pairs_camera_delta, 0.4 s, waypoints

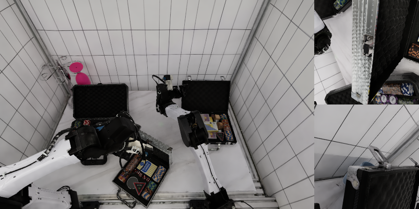R 147 -107 1024, 70 -50 51, 59 1 -81, 93. L -91 136 675, 36 7 93, -33 94 6, 93. Camera 881, -1 -65 -76

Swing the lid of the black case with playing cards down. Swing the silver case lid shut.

R: position x=+0 y=+0 z=+0 rotation rx=+0.1 ry=-0.3 rz=+0.1 | L: position x=+10 y=+2 z=-4 rotation rx=+0.2 ry=-0.8 rz=+4.6
